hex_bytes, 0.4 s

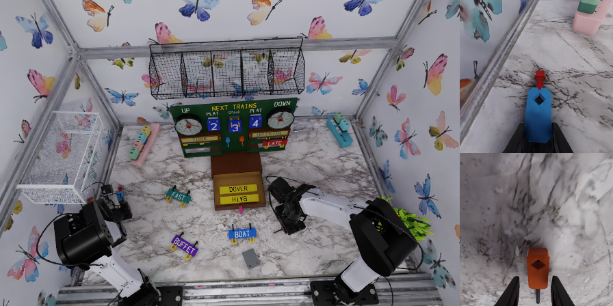R 182 923 313, -1 100 1, 37 1 -93, 34. L -452 934 414, -24 58 78, 96 0 29, 25. Camera 945, -2 82 57, 100 2 0

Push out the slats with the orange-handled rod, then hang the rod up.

801806827800800800A10800800800800800800D9B
